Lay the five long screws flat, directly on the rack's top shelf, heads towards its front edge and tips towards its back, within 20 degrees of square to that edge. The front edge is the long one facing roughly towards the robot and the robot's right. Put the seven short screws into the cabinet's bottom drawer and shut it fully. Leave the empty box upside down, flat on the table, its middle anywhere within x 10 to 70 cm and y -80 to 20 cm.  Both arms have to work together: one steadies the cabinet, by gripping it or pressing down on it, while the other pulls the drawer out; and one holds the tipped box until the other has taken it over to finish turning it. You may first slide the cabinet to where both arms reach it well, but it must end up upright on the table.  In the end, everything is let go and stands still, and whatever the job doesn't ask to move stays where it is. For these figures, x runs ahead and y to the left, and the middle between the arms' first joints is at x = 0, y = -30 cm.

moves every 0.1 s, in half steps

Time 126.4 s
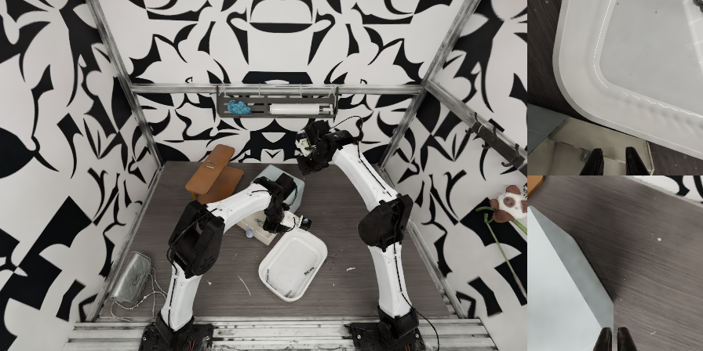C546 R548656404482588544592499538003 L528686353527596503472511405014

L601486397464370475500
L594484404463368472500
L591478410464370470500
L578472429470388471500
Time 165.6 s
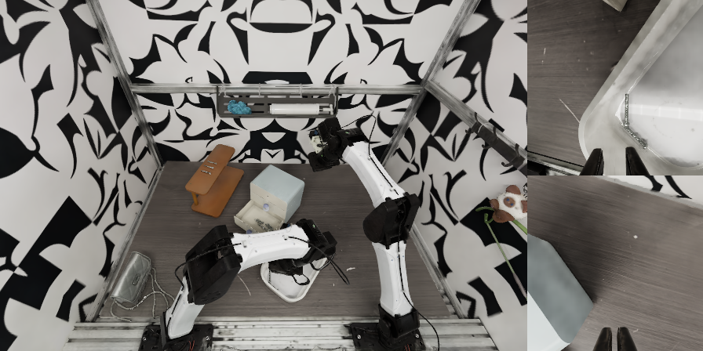C546 R559656408485588545595500531003 L518686323466592520593535497014

L481498496499504509500
L483498497498504508500
L490496497
L494496499
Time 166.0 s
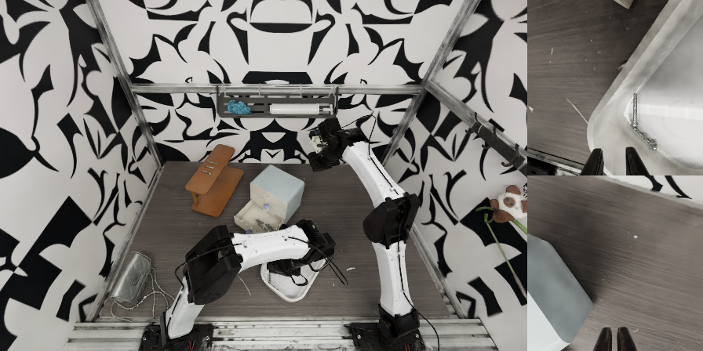C546 R559656408485588545595500531003 L516686323463591520592539495014

hold
hold
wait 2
L503522499501498498500
L503544499
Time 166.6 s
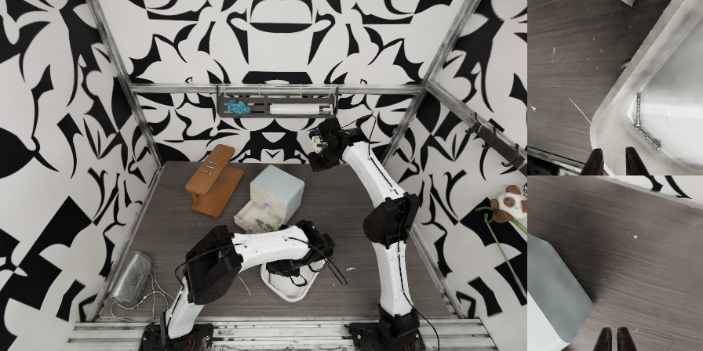C546 R559656408485588545595500531003 L515687322461590519591540494014

L506562501502496497500
L513570505503496495500
L518572508504496493500
L516576509503496495500
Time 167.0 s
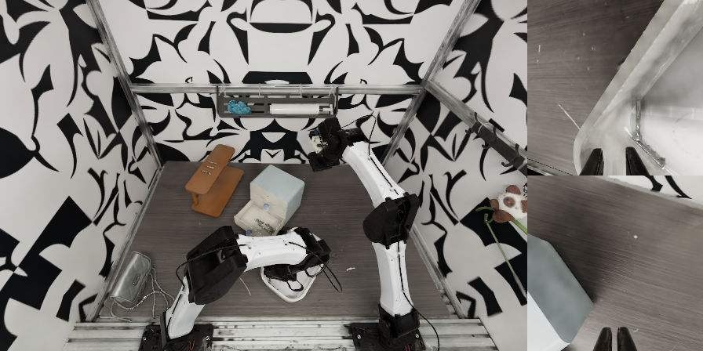C546 R559656408485588545595500531003 L514695322461590519591540494014

L514564508503496495500
L515548506503496495500
L517532507503496495500
L515524506
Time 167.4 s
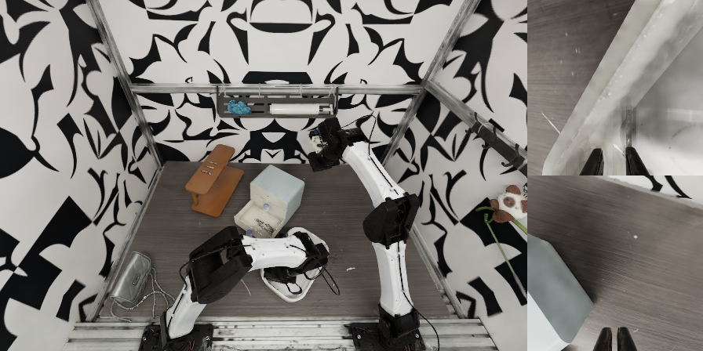C546 R559656408485588545595500531003 L515699322463591520592539494014

L510522503
L508522502
L506522501
L506522501
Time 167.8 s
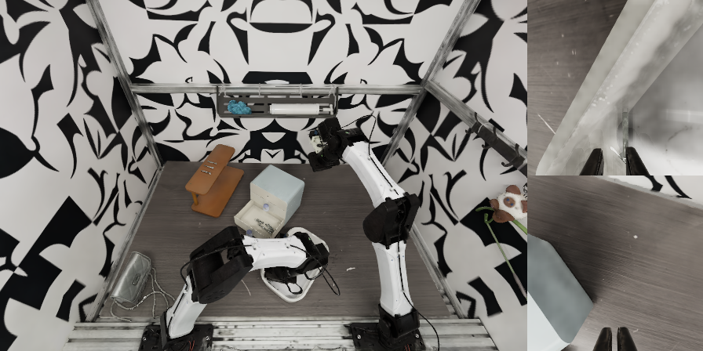C546 R559656408485588545595500531003 L515700322463591520592539495014

L506518501
L503510502
L503502502
hold
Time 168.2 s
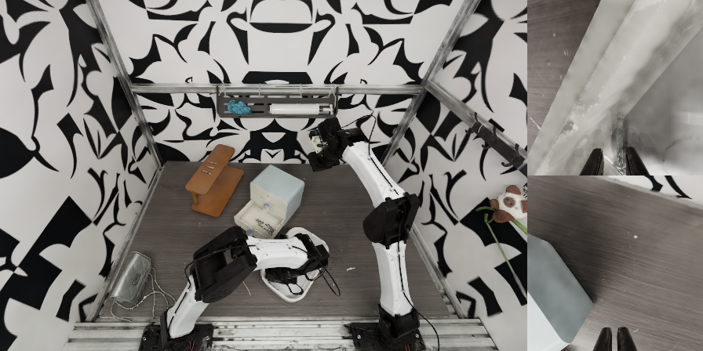C546 R559656408485588545595500531003 L516702323463591520592539496014

hold
L501506498
L501514498
L501518498
L498522499
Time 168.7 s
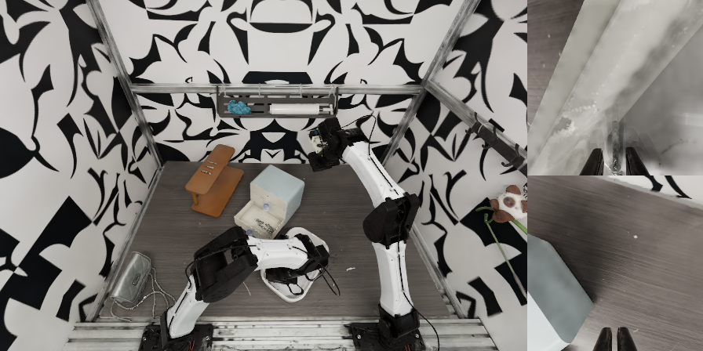C546 R559656408485588545595500531003 L516703323463591520592538496014

L497518498
L497514498
L497508498
L497508498
L497508498
L498508496
L498508496
L497508498
L497508498
L497508498
L499510497498502496493
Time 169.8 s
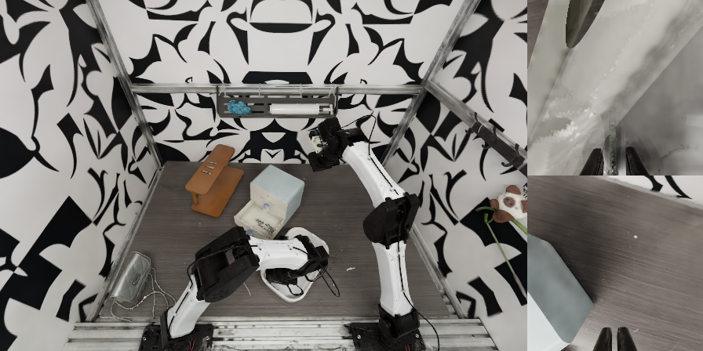C546 R559656408485588545595500531003 L516704323463591520592538496012

L504510498496502491493
L509510496496502475500
L519508495495502460500
L526510494491502451500
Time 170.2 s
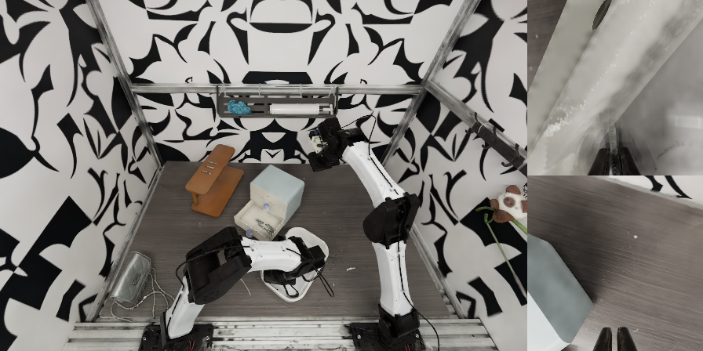C546 R559656408485588545595500531003 L516705323471593523595531497006

L533512496489502447500
L534514494491502460500
L534514494491504472500
L529514494494504483500
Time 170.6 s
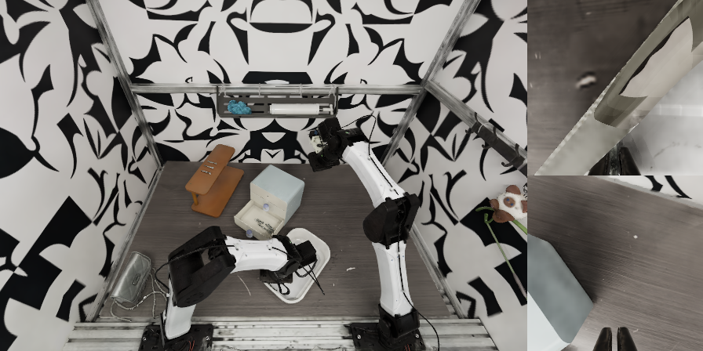C546 R559656408485588545595500531003 L517705323486597521599515498005

L525512493492504486500
L525512493492504486500
L525512493494504487500
L525512493494504487500
L525512493494504487500
L523512492494504487500
L523512492494504487500
L523512492494504487494
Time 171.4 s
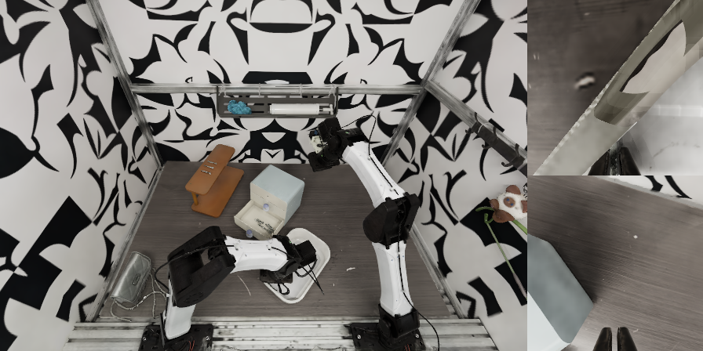C546 R559656408485588545595500531003 L517705323486597521599515497005

L523512492494504487494
L523512492493504489500
L523514492493504489500
L523504492493504489500
L523496492493504489497
L523470492493504489497
L523444492493504489497
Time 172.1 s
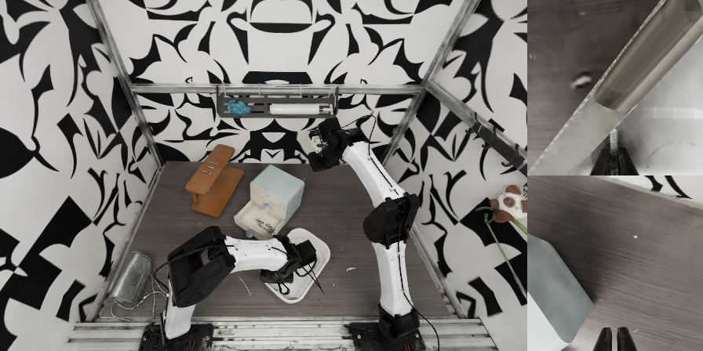C546 R559656408485588545595500531003 L518705323488597520599513497003

L527412493494504487497
L522384494496504491497
L517382494498504492497
L509396492497502494497
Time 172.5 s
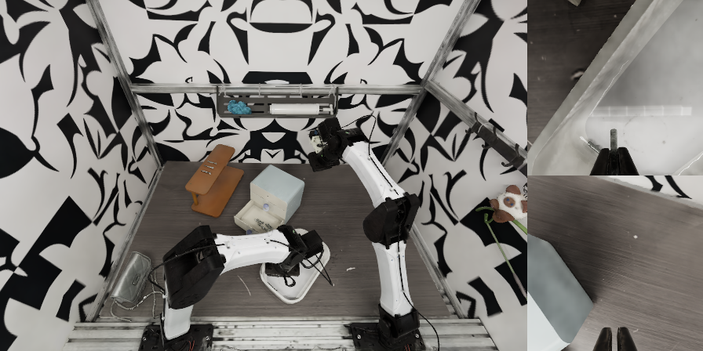C546 R559656408485588545595500531003 L522692324492598519600509497003

L498432487
L495458485
L497468489
L505468491499502495497
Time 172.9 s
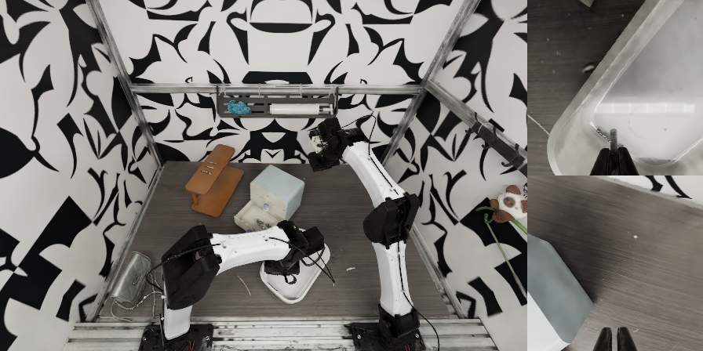C546 R559656408485588545595500531003 L521689323489598517599512497003

L508468493500502493497
L509472496501502491497
L506480497501502494497
L504490498
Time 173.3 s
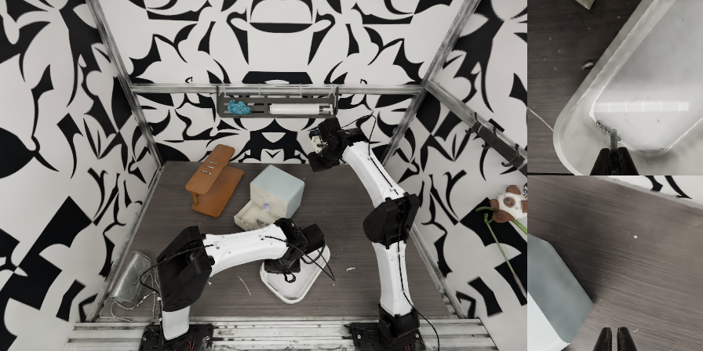C546 R559656408485588545595500531003 L521685322492598518600509497003

hold
hold
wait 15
L500490548503486495497
L498476596505470491497
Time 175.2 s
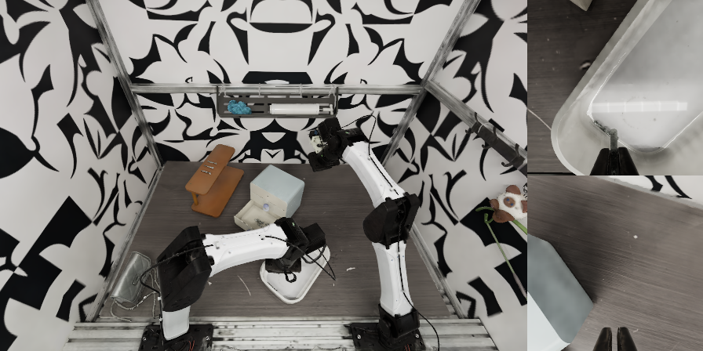C546 R559656408485588545595500531003 L523684325494598518600507498003

L484462643509454489497
L462460665509444489497
L438462660508442493497
L426466652507442495497
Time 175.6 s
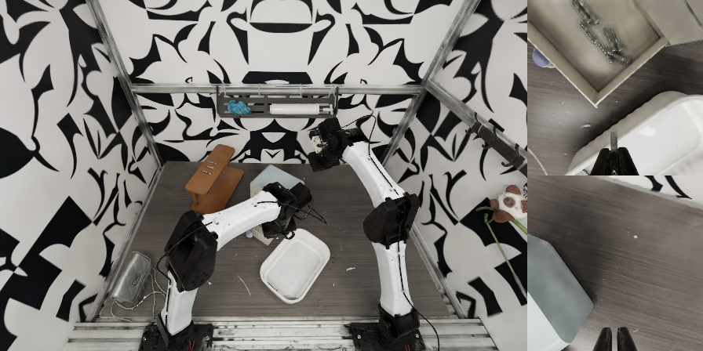C546 R559656408485588545595500531003 L519676352497597523596497526003

L409468642507444495497
L398468637507444495497
L381470630508444498497
L374470626508444498497
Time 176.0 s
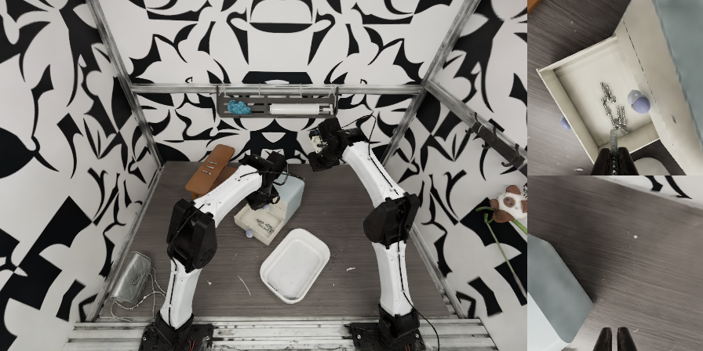C546 R559656408485588545595500531003 L504669377495596528584489553003

L363474613508444498497
L356476602508446498497
L345478588509446501497
L340478581509446501497
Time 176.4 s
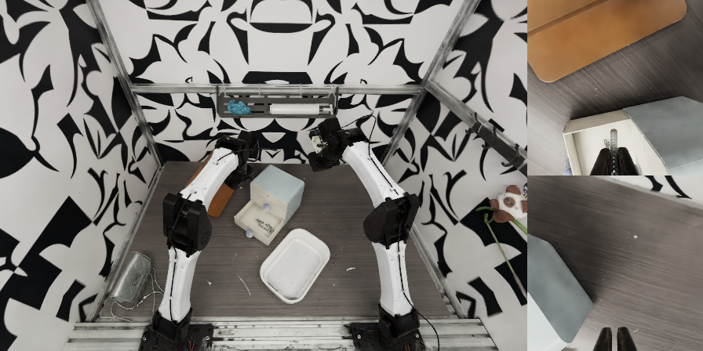C546 R559656408485588545595500531003 L481664395490594532566483573003

L336482569509448501497
L332484560510448499497
L350488540507454500497
L369490531506460501497
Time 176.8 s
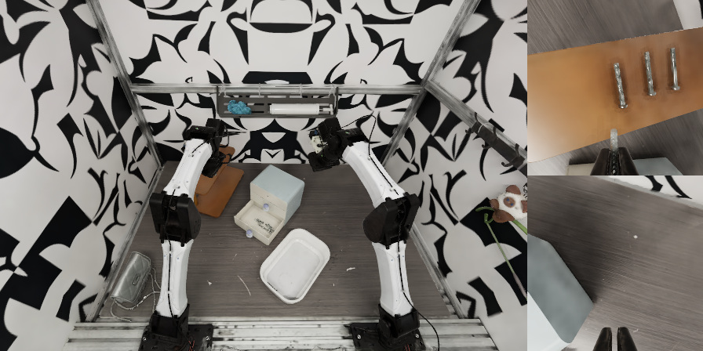C546 R559656408485588545595500531003 L456660406483592535545476586003

L420510514502474501497
L459528504499486502497
L486540496496492502497
L493528500
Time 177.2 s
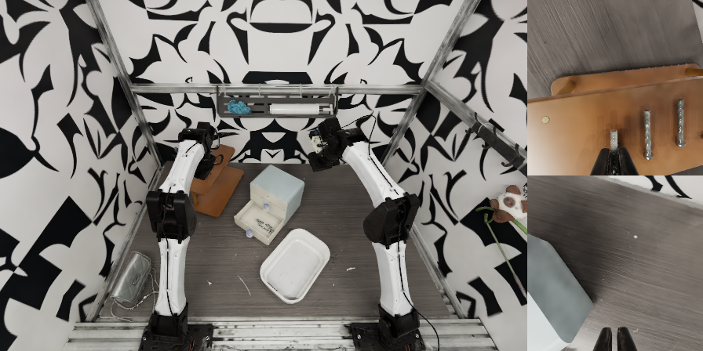C546 R559656408485588545595500531003 L449667406480594529539481590003

L494500506509496501497
L493486508513496501497
L493488505512496500497
L494492503509496501497
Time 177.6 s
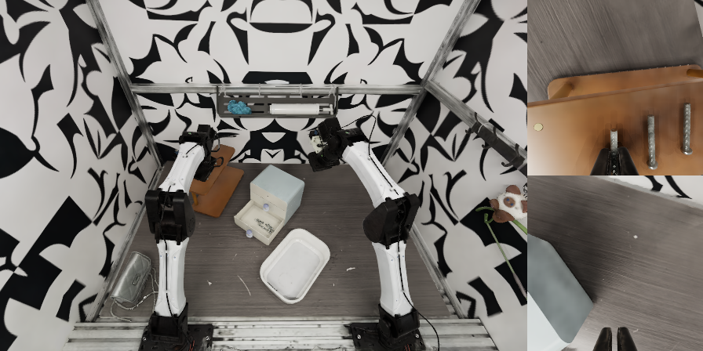C546 R559656408485588545595500531003 L449668406480593531539479590003

L494494503507496500497
L493496500506496501497
L494496499504496500497
L494496499
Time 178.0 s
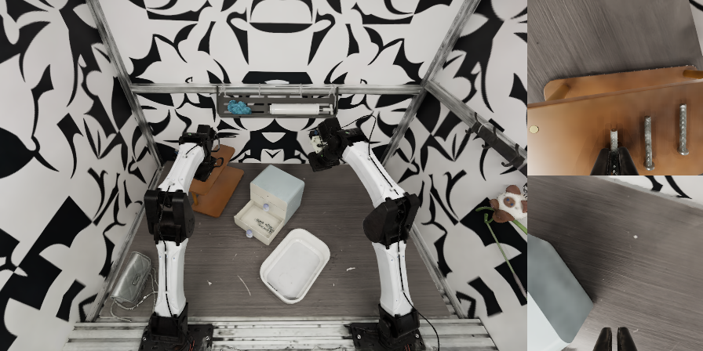C546 R559656408485588545595500531003 L449668407480593532539477589003

L494496499
L494496499
L492496498
L494496499
L495496497
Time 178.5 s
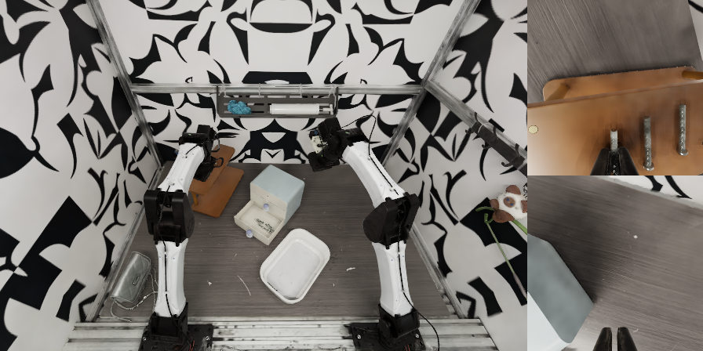C546 R559656408485588545595500531003 L449668407480592533538476590003

L495496497
L495496497
L495496497
L497496498
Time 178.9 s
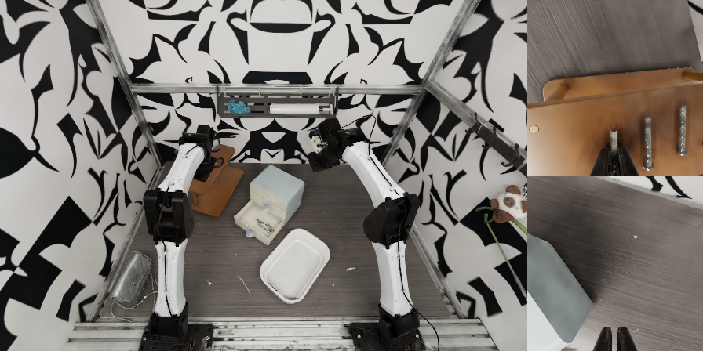C546 R559656408485588545595500531003 L449668407480592533537476590003

L499496497
L499496497
hold
hold
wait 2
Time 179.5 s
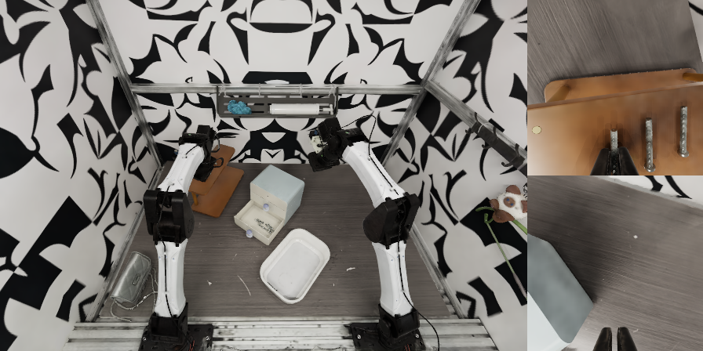C546 R559656408485588545595500531003 L448668407479592533537477590003

hold
hold
hold
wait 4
L501500503500500500514
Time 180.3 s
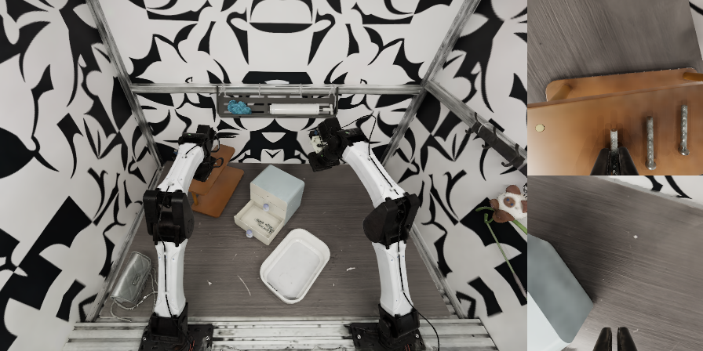C546 R559656408485588545595500531003 L448668406479592533537477590004

L501500503500500500513
L501500503500500500510
hold
L502492504
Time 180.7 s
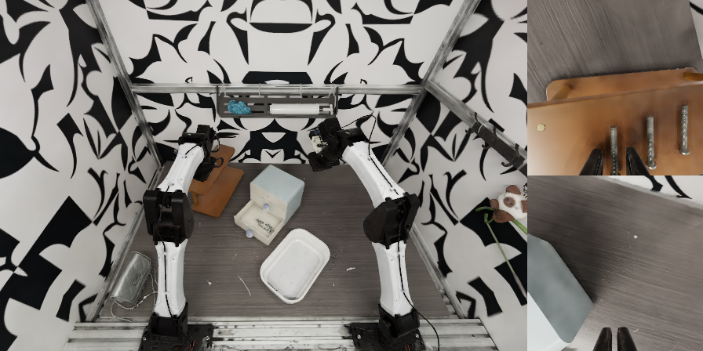C546 R559656408485588545595500531003 L448667406479592533537477590015

L503484502
L507476500
L506480497
L508486493
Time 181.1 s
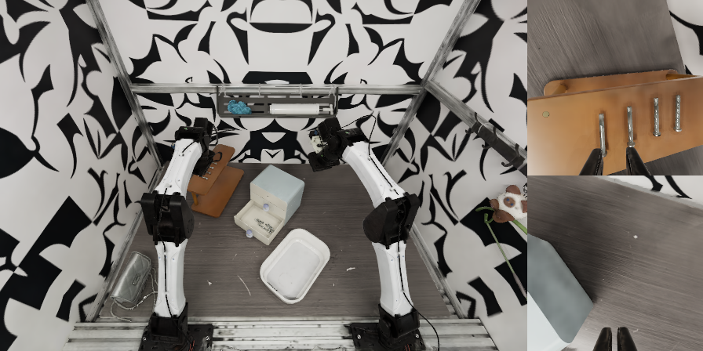C546 R559656408485588545595500531003 L448658407480590538537471588015

L511500493490500501500
L551534479482504499500
L588560468474508497500
L629574448471514495500
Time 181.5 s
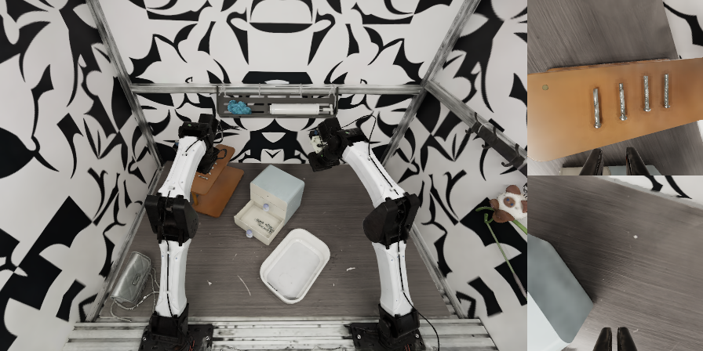C546 R559656408485588545595500531003 L456656404482591536539473588015

L646580434468516491500
L646580418467514490500
L641552411472512488500
L635536398476510489500
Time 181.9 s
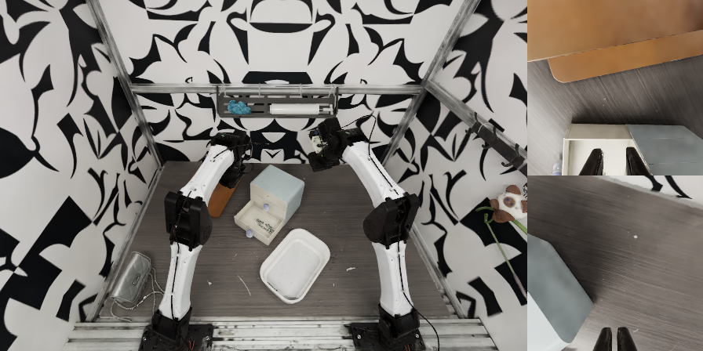C546 R559656408485588545595500531003 L480667393487596523548486586015

L629528388476510489500
L621528374474510492500
L614530370473508494500
L601536357470508499500
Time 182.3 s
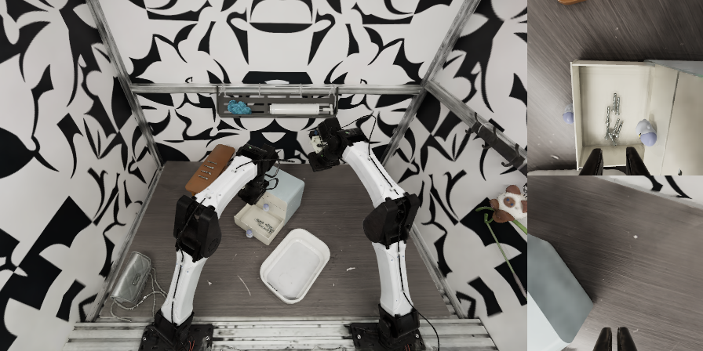C546 R559656408485588545595500531003 L501671375491598515556493583015

L591538350469508501500
L578536342467506504500
L566534337468506507500
L551534331468506512500
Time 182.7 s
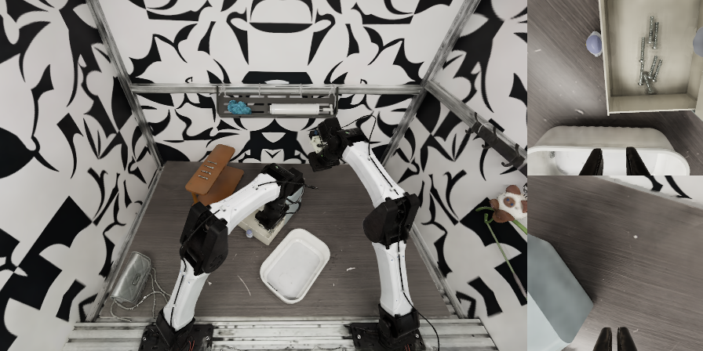C546 R559656408485588545595500531003 L516676351489599503563504578015

L536536325469506514500
L520536329468504519500
L508536334469502521500
L494538367473500523500
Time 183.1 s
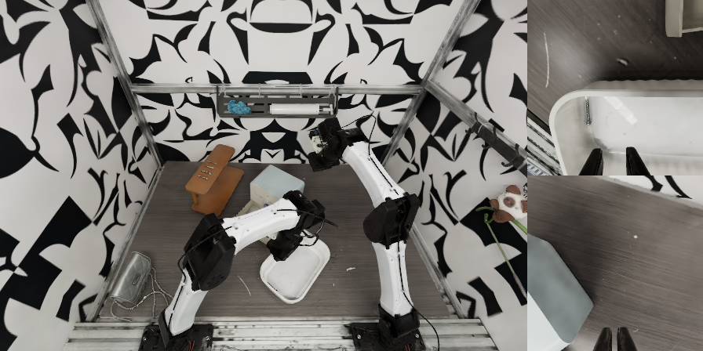C546 R559656408485588545595500531003 L522681327481598493568518571015

L486540393477498524500
L481526433482494520500
L479516460487494515500
L479512476489494512500
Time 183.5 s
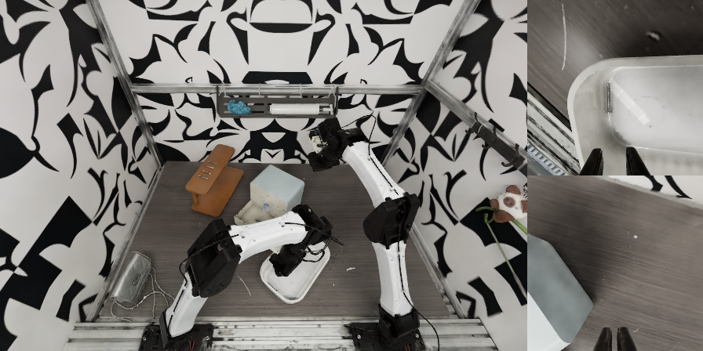C546 R559656408485588545595500531003 L522684318477597490567523570015

L478512478489496512500
L478512478489496512500
L480510479489496512500
L482508483490496510500
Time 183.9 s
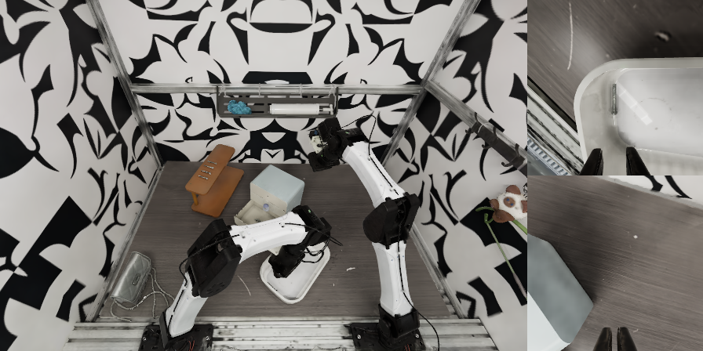C546 R559656408485588545595500531003 L521684317476596488566526570015

L486508488493498508500
L492508491494498506500
L496508495
L500506500
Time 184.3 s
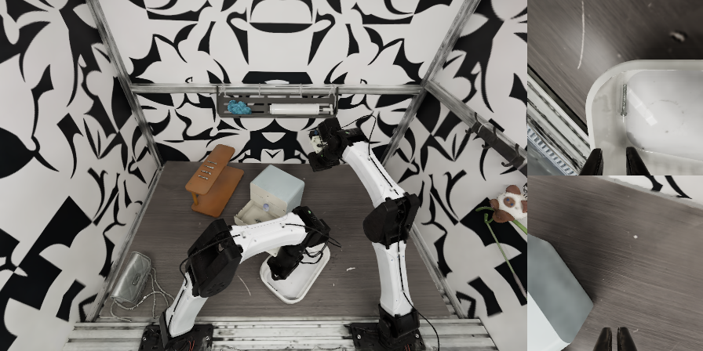C546 R559656408485588545595500531003 L519685315473595484564530570015

L502506501
hold
hold
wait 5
L501522503501502498500
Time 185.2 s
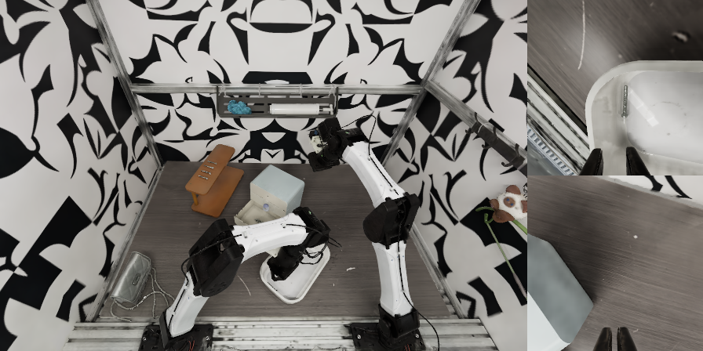C546 R559656408485588545595500531003 L519686315472595484564531570015

L501544505501504498500
L497566501
L497574501501506498500
L500570500502506497500
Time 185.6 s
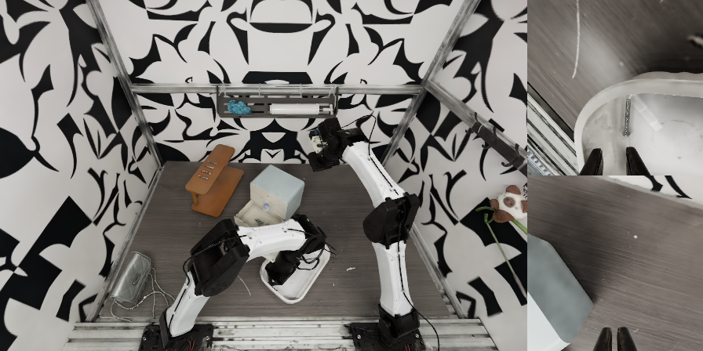C546 R559656408485588545595500531003 L518693314470594483564533570015

L504564500504506493500
L508548502504506493500
L509534505504504493500
L510520506503504495500
